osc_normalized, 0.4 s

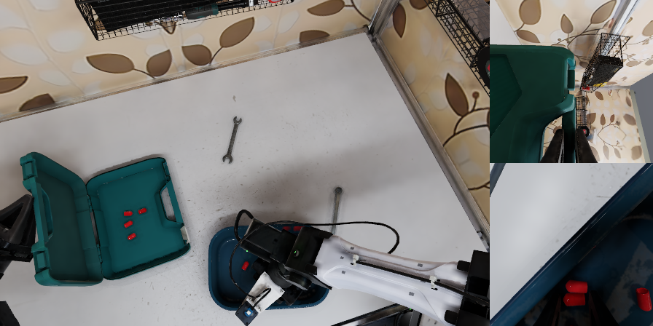R 162 -53 17, -16 31 -94, 88 48 1, 28. L 406 310 214, 73 -68 5, 0 7 100, 14. Camera 159 -4 768, 35 -10 -93, -29 -96 0

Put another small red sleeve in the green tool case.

[-0.004, 0.008, 0.002, 0.017, -0.004, 0.003, 0.72, 0.000, 0.000, 0.000, 0.000, 0.000, 0.000, 1.00]
